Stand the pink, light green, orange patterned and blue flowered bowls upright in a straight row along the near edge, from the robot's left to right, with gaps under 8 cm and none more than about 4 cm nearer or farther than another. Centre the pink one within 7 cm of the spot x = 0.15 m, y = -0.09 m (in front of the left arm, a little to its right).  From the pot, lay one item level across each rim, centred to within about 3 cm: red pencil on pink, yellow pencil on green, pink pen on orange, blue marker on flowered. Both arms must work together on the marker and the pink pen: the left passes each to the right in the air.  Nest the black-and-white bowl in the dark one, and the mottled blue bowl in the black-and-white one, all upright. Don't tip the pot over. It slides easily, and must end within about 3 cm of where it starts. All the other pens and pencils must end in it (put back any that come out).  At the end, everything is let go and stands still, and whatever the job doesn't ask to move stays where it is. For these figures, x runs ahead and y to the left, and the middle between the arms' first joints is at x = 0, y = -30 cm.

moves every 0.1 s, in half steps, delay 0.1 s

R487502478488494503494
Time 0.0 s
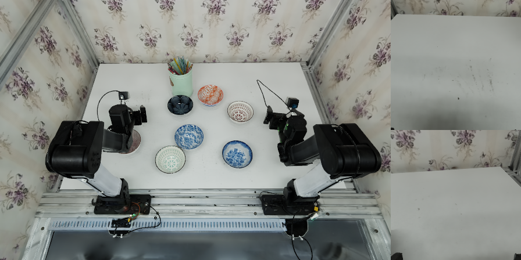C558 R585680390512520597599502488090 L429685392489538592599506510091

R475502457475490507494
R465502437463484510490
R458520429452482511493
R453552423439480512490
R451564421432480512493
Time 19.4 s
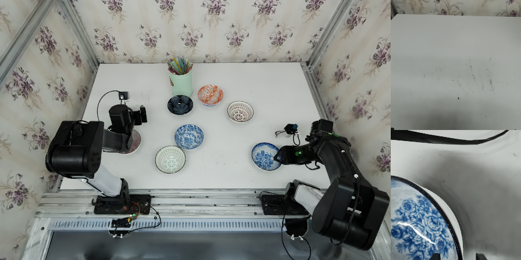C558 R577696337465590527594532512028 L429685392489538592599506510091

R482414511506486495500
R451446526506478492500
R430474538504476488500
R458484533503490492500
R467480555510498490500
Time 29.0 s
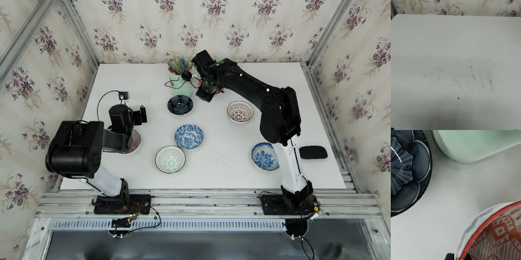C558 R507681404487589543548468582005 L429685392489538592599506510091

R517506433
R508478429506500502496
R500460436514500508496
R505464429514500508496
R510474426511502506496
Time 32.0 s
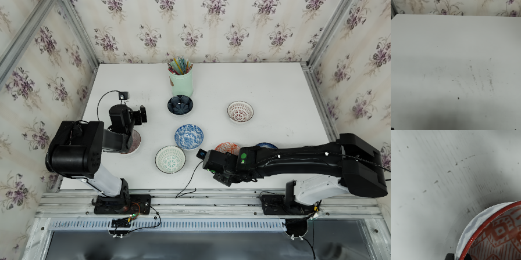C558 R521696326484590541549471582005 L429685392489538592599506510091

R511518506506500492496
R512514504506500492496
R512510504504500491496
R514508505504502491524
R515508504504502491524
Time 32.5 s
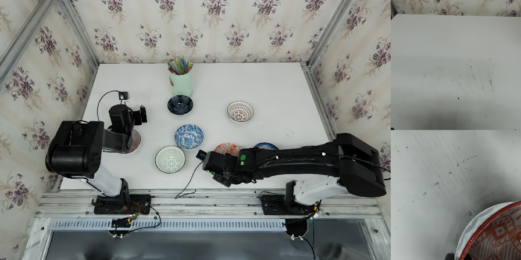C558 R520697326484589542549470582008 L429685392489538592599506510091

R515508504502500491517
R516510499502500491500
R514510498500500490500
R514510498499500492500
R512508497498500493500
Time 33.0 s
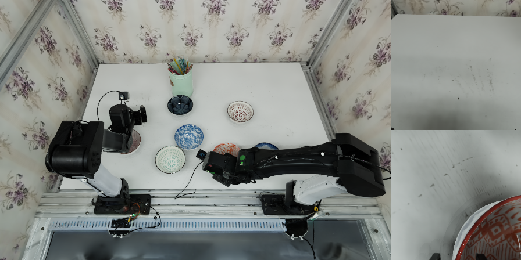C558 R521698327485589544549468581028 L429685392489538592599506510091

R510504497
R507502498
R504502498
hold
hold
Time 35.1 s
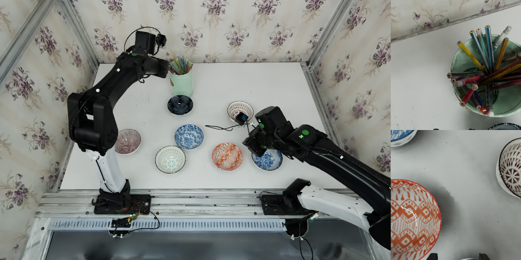C558 R544674347468581550567482572032 L467655420522571566593505464018

R505448564515480541500 L540510487468520506500
R504448562516478539500 L520524473474514505500
R500444560515480536500 L507532468479508505500
R490440550519480531500 L504526478485506504500
R487434548521480528506 L505518486489504502500
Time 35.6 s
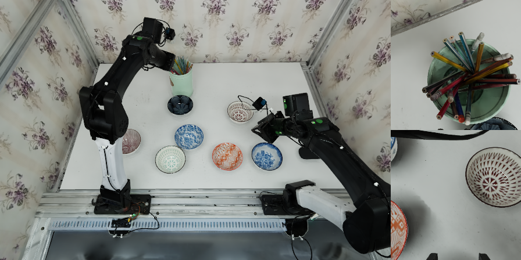C558 R552672358455574550571496570032 L472653421526579556590502456014

R488436543524482525506 L507514490492504501500
R492440541521486523500 L506510495494504501500
R494446538520488520500 L507504498
R491446533520488517500
R492448531519490514500 L502496501
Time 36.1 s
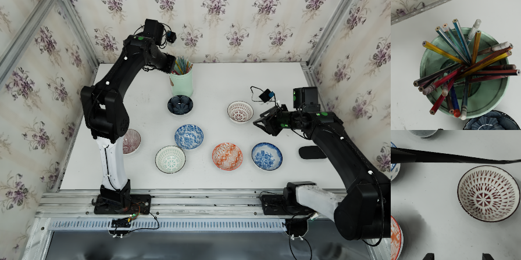C558 R553668364446567550569502572038 L473655420526582552589501454014

R493450530518490513500 L500496503
R495452531518492513500
R497454530518492513500
R494456525517492510500
R492456521517492510500
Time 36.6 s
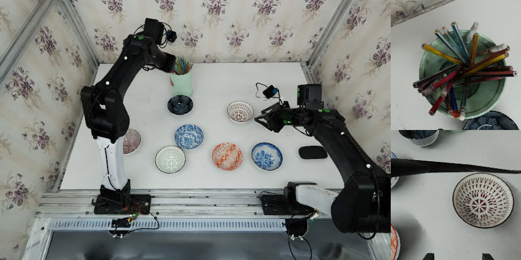C558 R555666366443564551569504573038 L473655420526581552589501454014

R489458519517492508500
R490460517515492506500
R490460517515492506500
R490460517515492506500
R492468514514494505500
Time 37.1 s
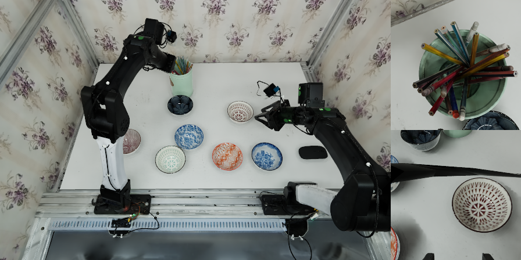C558 R554664368441562552568503574038 L473655420526581552589501454014

R494480508508496503500
R498492503
hold
hold
hold
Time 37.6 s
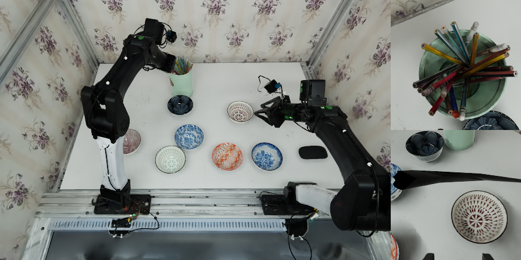C558 R553660369438558553566501575038 L473655420526581552589501454014

hold
L507506498497484500495
L515510494494470501495
L522516491490458503495
L523518489490450503500
L516518489488446503492
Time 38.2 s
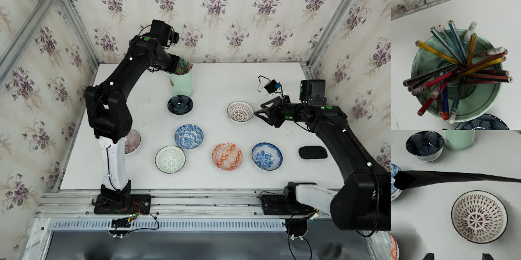C558 R553660369438558553566501575038 L477656419521583552593500463007

L506518489488440503494
L496520499492454504500
L488526503494468505500
L481528509495480504500
L485526514498486503500
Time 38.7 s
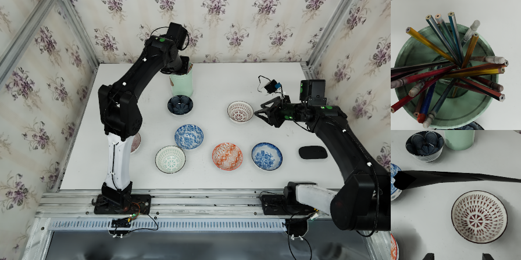C558 R553660369438558553566501575038 L482660418508586551599500484000

L489518514500490503500
L490512517500492503500
L487506518503504502500
L482502514503514502500
L477500511502524501500
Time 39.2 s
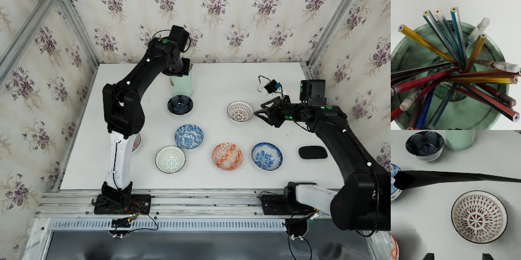C558 R553660369438558553566501575038 L482663420507586550599501484000

L475502507502532501500
L479498505502536501500
L484494501502540501500
L488488499503540500500
L488488499503542500500
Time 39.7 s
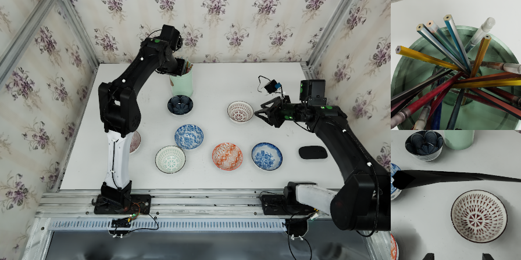C558 R553661369438558553566501575038 L478665423516587548594501467000

L487488500501542498500
L489488502501542498500
L493490500501530498500
L496500495499520502500
L499508492496510502500
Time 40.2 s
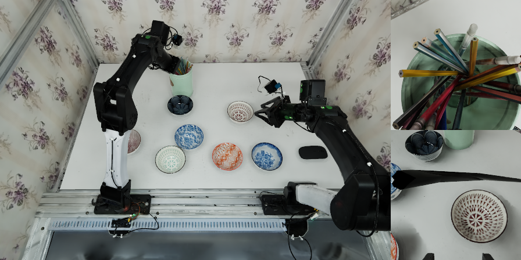C558 R553661369438558553566501575038 L476663425527585545585501447000

L500508493497506500500
L499506494
L498504496
L498504496
L497504498
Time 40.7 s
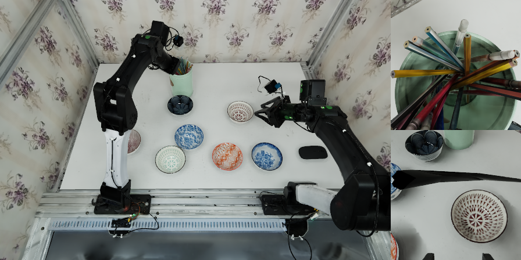C558 R553661369438558553566501575038 L477663424528585544583501444000

L495504496
L495506496
L495504496
L496500499
L497500498
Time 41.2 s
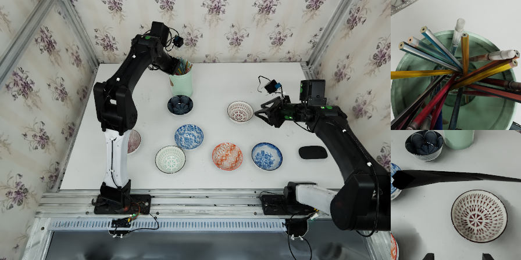C558 R553661369438558553566501575038 L477664424529585543583501444000

L497500498
L497500498
L497500498
L497498498
L497498498
L497498498
L497498498
L497498498
L497498498
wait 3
L500492503
L502488507
L504474511
L505466516
L507462510504498498514
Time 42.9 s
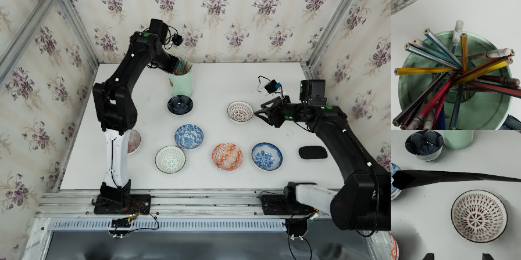C558 R553661369438558553566501575038 L476660423528586543583501444000

L507464498502496497509
L506478489504492495511
L507482488508492493500
L508478489513492492500
L514462498522492491500
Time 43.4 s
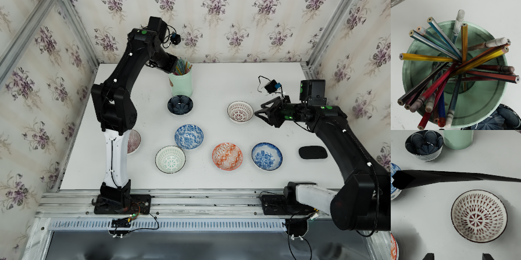C558 R553661369438558553566501575038 L474659419526588540585499447013

L518454509526492489500
L520458510526492489500
L520462513524494491500
L521466515522496491500
L525466521520498493500
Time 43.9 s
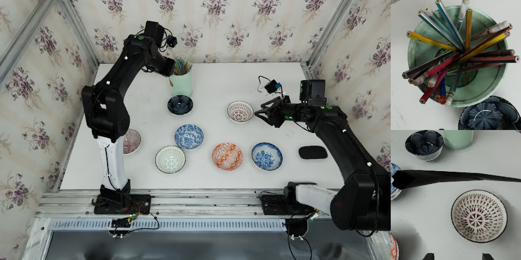C558 R553661369438558553566501575038 L472658416525586545588500452013

L527466520518500493500
L527468517515502494500
L525468516515502494500
L524470515515502494500
L522470514514502495500
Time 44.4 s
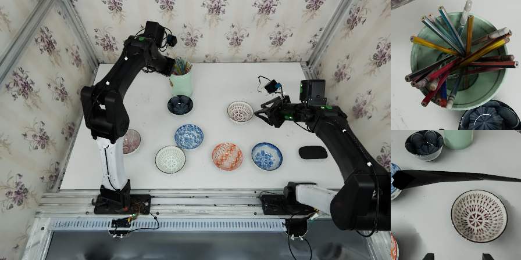C558 R553661369438558553566501575038 L473657417525584547588500453013

L514474511511502496500
L507482508507500498500
L501488506
L500492503
L499494502
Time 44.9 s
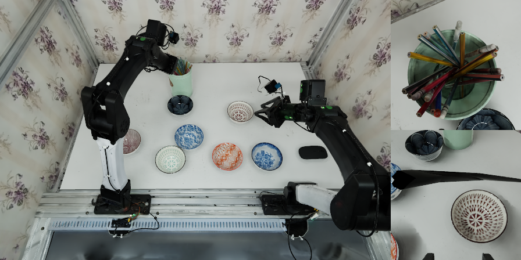C558 R553661369438558553566501575038 L475655418527582551588501452013

L499494502
L499496502
hold
hold
L498504499
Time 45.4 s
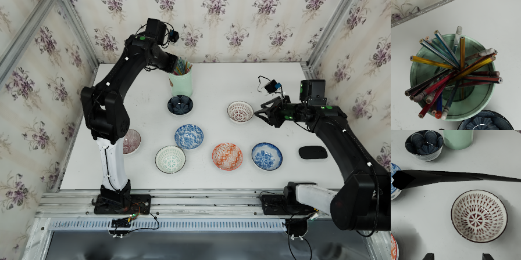C558 R553661369438558553566501575038 L475654418527581552588501452013

L498504499
L498504499
L498504499
L498504499
L500504497
L500504497
L500504497
L498504499
L487506500500516500500
L478510503502532497500
L473514503504546495494
L465518507504554495494
L479526502504552495490
L495532496501550496495
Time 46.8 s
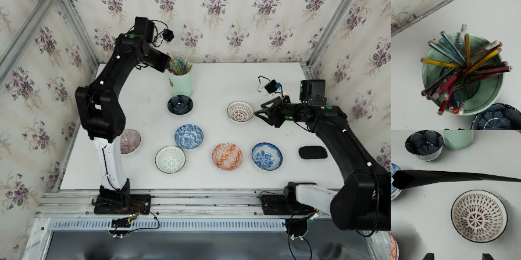C558 R553661369438558553566501575038 L469653420537579550579502439002

L515544496498536496500
L521552498495526496500
L518552499492516497500
L516556499492510497500
L513560502492508497500
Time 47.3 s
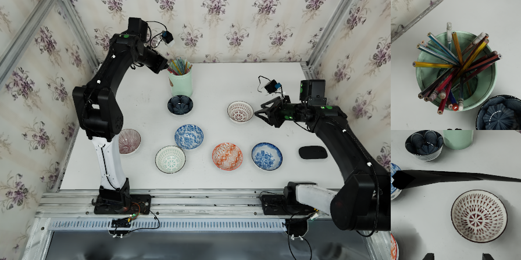C558 R553661369438558553566501575038 L469654419545577546569503427000

L513560502492506497500
L512548504494506498500
L512542507495506496500
L511542508495506496500
L511542506494506498500
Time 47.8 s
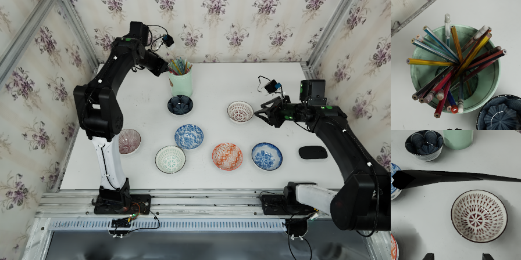C558 R553661369438558553566501575038 L469657420545577545568503427000

L510544503492506497500
L509544502491506498500
L509546502491506498500
L510546500491506498500
L507542500491504498500
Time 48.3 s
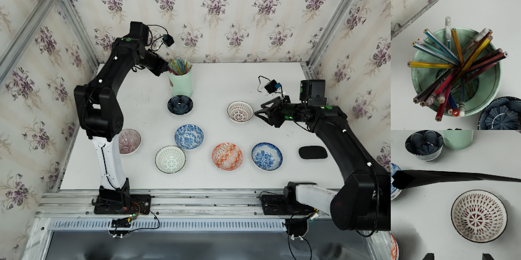C558 R553661369438558553566501575038 L469658420545577545568503427000

L506528499494502498500
L503508500
L503496500
L502492501
L500494500
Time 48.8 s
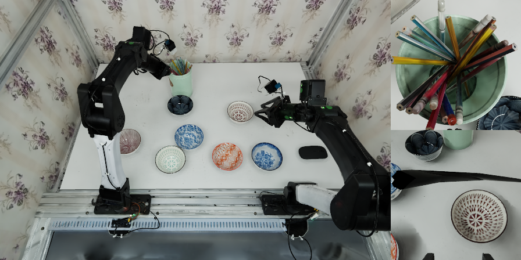C558 R553661369438558553566501575038 L470663420547578541567500426000

L500494500
L498494499
L498494499
L498496499
L500494500
L500494500
L500496500
L500496500
L500496500
L500496500
L500496500
L500496500
L500496500
L500496500
L500496503
L501496506
L503494510
L506496512
L506504512
L506516512
L506524512493500502500
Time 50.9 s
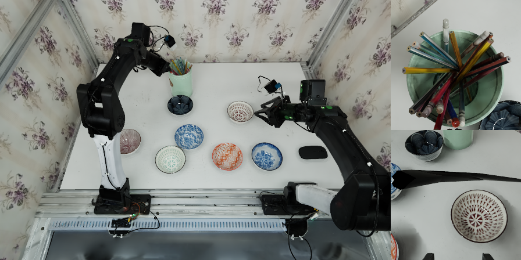C558 R553661369438558553566501575038 L471659422547576544567502425000

L505528514493500502500
L503528510493500502500
L504526505493500502500
L502524504493500502500
L502524504493500502500
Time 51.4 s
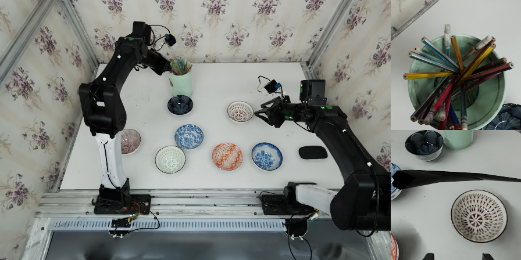C558 R553661369438558553566501575038 L471659423547577544566502425000

L502524504493500502500
L500526503493500502500
L500524503
L499516502
L499504502
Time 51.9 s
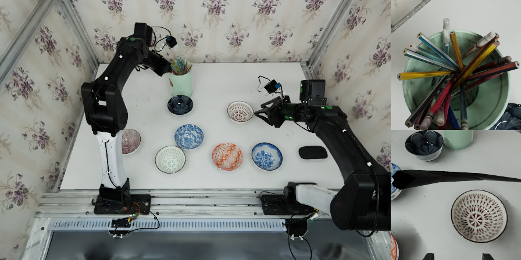C558 R553661369438558553566501575038 L472662423547578541566500425000

hold
L499496502
hold
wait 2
L500494500499496502500
L500490503498492503500
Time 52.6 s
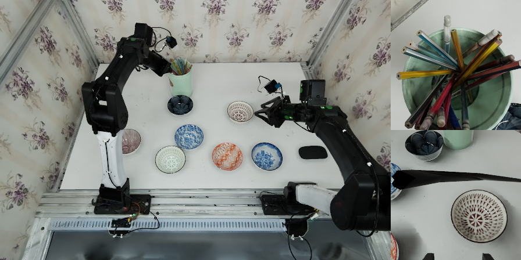C558 R553661369438558553566501575038 L471662423546578541566500425000

L497488498492484507500
L493494492487478510500
L491506488486480509500
L488514486483478510500
L484518485480476513500
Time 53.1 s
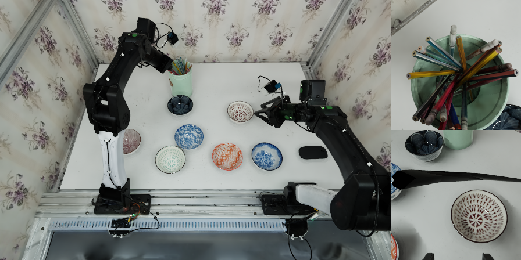C558 R553661369438558553566501575038 L472658423540581543572502430000

L486518489484480511500
L489518492490486507500
L490520493492490504500
L492516494493494502500
L492516494494496501500
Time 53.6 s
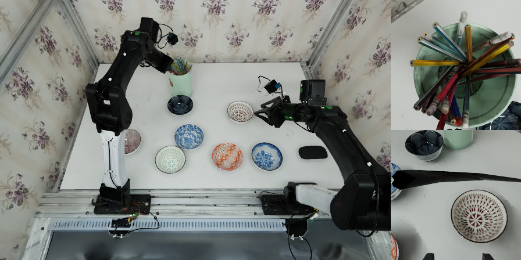C558 R553661369438558553566501575038 L471659422532585542577502436000

L495516494494496501500
L495516494494496501500
L496512495
L497504498
hold
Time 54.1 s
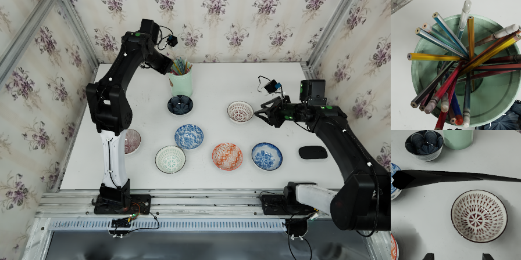C558 R553661369438558553566501575038 L470661422531586540578501438000

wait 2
L502502501
L504504501
L506506502
L506508505
L508506506
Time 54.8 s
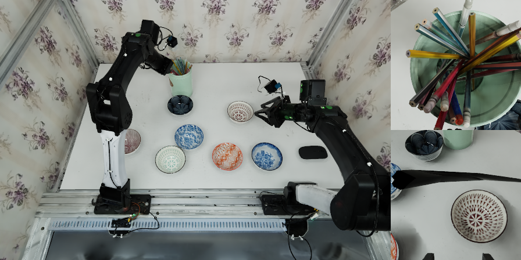C558 R553661369438558553566501575038 L470662421531586540579500438000

L508506506
L510506507
L510506507
L507506508
L507506508
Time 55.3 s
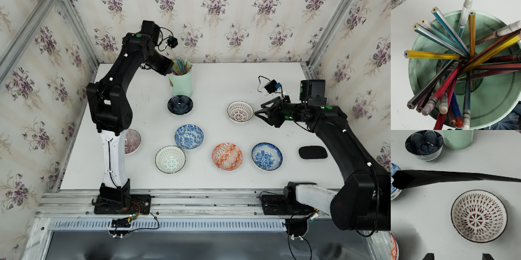C558 R553661369438558553566501575038 L470662421531586540579500438000

L505506506
L505506506
L506506505
L506506505
L505506504
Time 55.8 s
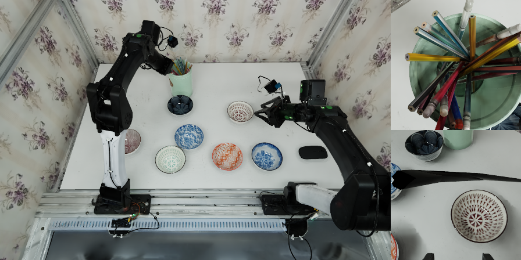C558 R553661369438558553566501575038 L471662422531586541579501438000

L503506502
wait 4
L500498503
L502498504
L502496507
L504496508
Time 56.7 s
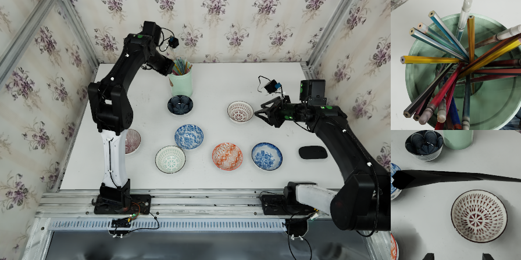C558 R553661369438558553566501575038 L471663422531586540578501438000

L502496507
L502498504
hold
hold
L499504494
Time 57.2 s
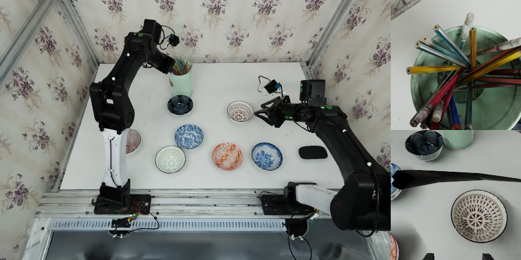C558 R553661369438558553566501575038 L472662424531585542578501438000

L499504494
L498502496
hold
hold
hold
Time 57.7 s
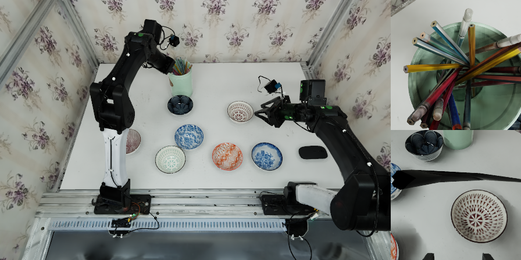C558 R553661369438558553566501575038 L472663424531586540578501438000

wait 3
L502500501
L503500500
L504500501
L506500499
L506496499
L504494501
L503488502500496500500
L502484501500492500500
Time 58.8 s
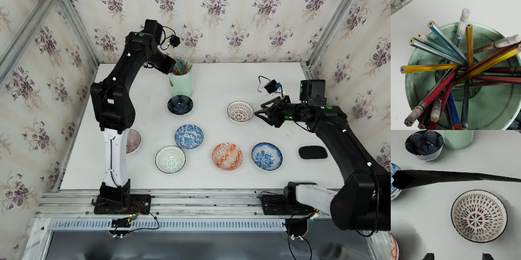C558 R553661369438558553566501575038 L472662424531586540579501438000

L501482496498480499514
L500480490497468500512
L500478487497460500509
L496476485499456502500
L492476484500454503500
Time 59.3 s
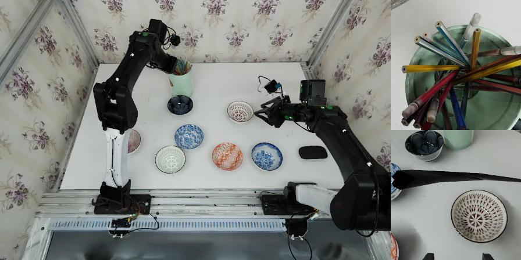C558 R553661369438558553566501575038 L474663423525588541586499449012

L485476484500454503500
L484476485502466501500
L484478488503478500500
L484478488503488500500
L486476489504494501500
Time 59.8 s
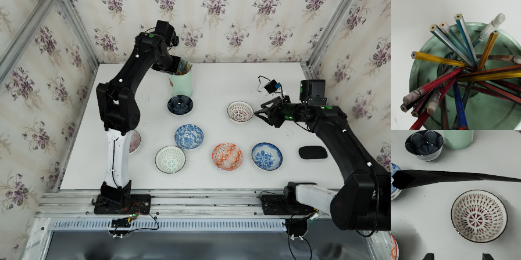C558 R553661369438558553566501575038 L475663422515589544595500467012

L489474492504496501500
L489474492504496501500
L490474493506498499500
L492476491
L496474495506500499500
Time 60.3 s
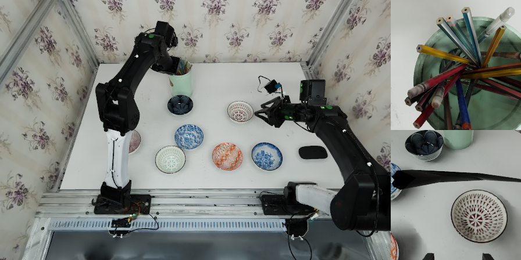C558 R553661369438558553566501575038 L474663421514589543595500469012

L500476503507500498500
L502486504
L502494507
L504496505
L502496504
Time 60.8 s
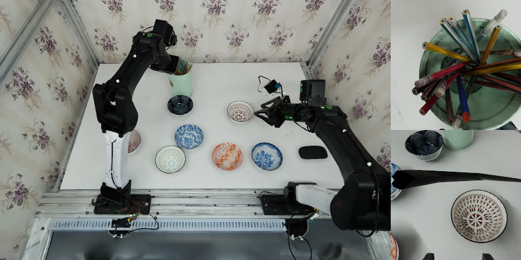C558 R553661369438558553566501575038 L473660420514588545595501469012

L503496502
L502498501
hold
L503498502501510508500
L508498503504518518500
L509500504504526525500
L510518500501530533500
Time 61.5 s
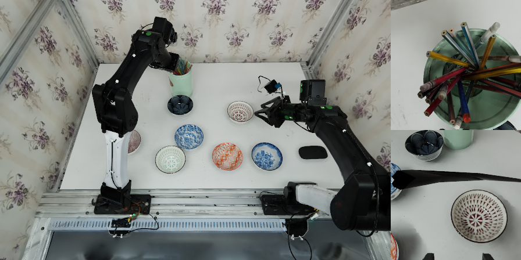C558 R553661369438558553566501575038 L474657422514586549594504467012

L511536498495532536500
L507552498491532538500
L504558498489524532500
L501558496489518524500
L501550496490512517500
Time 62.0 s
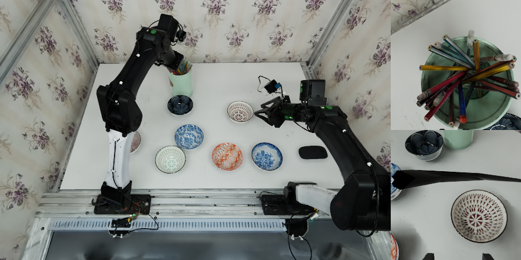C558 R553661369438558553566501575038 L476655422509586551586519453012

L500546497490508513500
L500548497490506510500
L500548497488504509500
L502548497488504509500
L502544497490504507500
